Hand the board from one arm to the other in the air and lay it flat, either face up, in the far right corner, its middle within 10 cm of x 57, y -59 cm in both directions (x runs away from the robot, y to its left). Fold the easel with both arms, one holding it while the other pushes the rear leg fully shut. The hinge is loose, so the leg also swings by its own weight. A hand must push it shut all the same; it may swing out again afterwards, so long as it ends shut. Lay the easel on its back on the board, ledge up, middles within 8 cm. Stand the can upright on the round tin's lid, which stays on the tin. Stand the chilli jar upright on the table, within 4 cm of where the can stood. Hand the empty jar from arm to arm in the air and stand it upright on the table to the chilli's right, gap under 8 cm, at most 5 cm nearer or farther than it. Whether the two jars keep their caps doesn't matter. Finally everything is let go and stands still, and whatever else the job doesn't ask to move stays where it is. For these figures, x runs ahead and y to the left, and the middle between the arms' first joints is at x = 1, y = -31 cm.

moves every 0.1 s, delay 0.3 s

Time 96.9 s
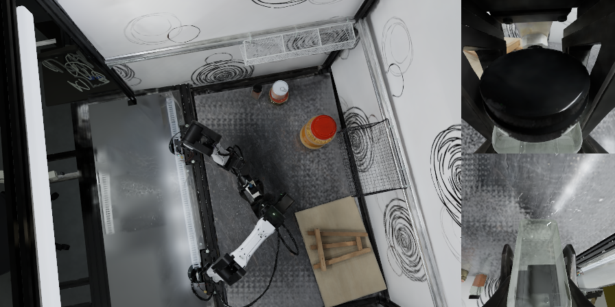C581 R532854253475591533416497445044 L535861251551525417415501448066

L500502501
hold
hold
L499501500500500500460
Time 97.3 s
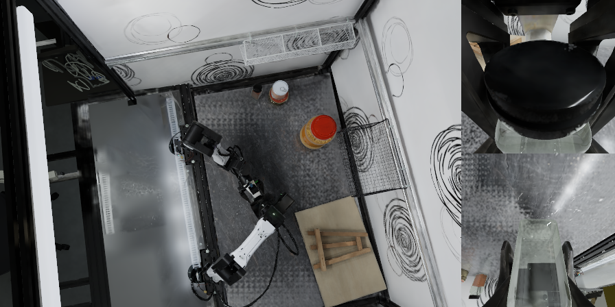C581 R532854253475591533416497445044 L535862251551525418415500447066

L499501500500500500460
L500501501500500500460
L500501501500500500460
L500501501500500500460
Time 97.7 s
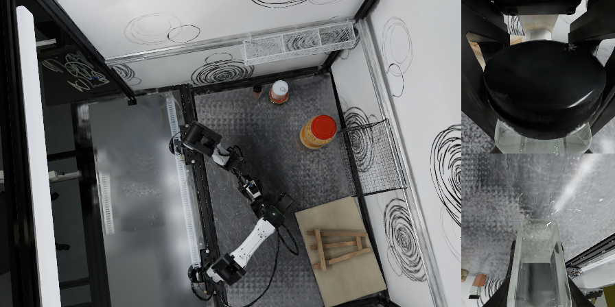C581 R532854253475591533416497445044 L535862251551525418415500447044

L500501501500500500460
R499500500500500500527
R499500500500500500527
R499500500500500500524
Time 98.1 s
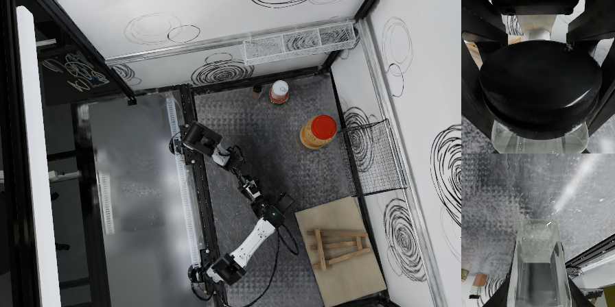C581 R533854253475591533416497446044 L535862251551525418415500447044

hold
L500497500
L500497499
L500497499
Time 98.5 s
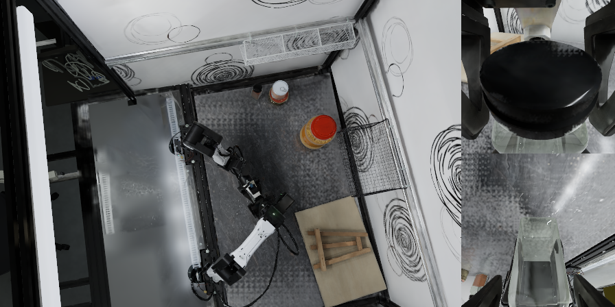C581 R533854253475591533416497446069 L535863251551526418415499447044

R506496489497500498500 L500497499
R513491479494501496500 L500497500
R520486468491501494500 L500497500
R525482462490500492500 L500497499
R523483460489499492500 L500498499
R520484460488498492500 L502499513500497500490
